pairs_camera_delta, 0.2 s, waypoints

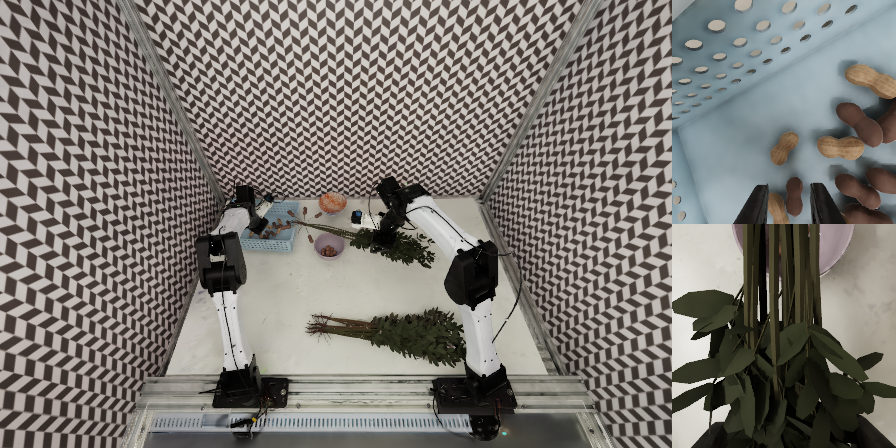R 128 57 909, -33 55 77, 20 -75 62, 72. L -310 0 1089, -6 15 99, 84 55 -3, 27. Camera 888, -2 -63 -78

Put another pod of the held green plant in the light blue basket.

R: position x=+0 y=-1 z=+0 rotation rx=+0.1 ry=+0.1 rz=+0.2 grip=-4 | L: position x=+13 y=-18 z=-45 rotation rx=-0.7 ry=+4.7 rz=+5.2 grip=+1
